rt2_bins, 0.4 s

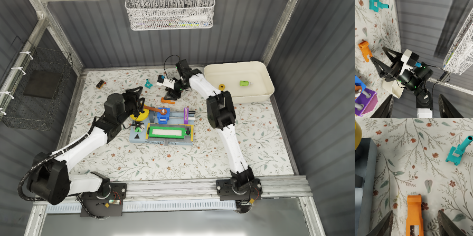R 493 19 68, 10 69 -72, 99 -14 0, 60. L 373 119 233, 86 -43 -27, 31 3 95, 55. Camera -182 -48 959, 50 1 -86, -3 -100 -3

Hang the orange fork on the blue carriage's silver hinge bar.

0 128 127 128 128 128 128 89 128 129 128 128 129 128 102
